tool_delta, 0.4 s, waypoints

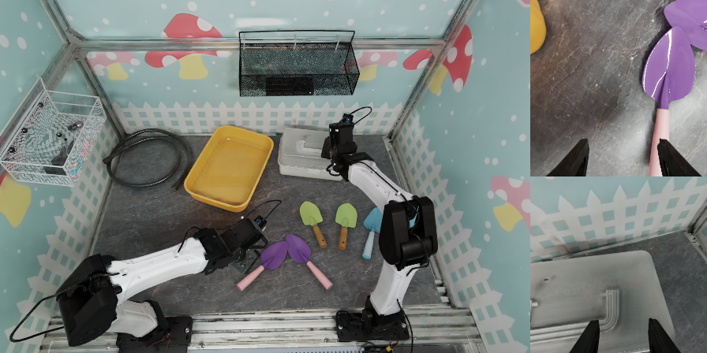R 267 754 659, 19 58 79, 97 1 -24, 42. L -39 843 311, 21 92 34, 77 6 -63, 60. Camera 940, 2 82 57, 100 -3 0

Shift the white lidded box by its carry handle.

R501498500498499501499 L488552493490477510497
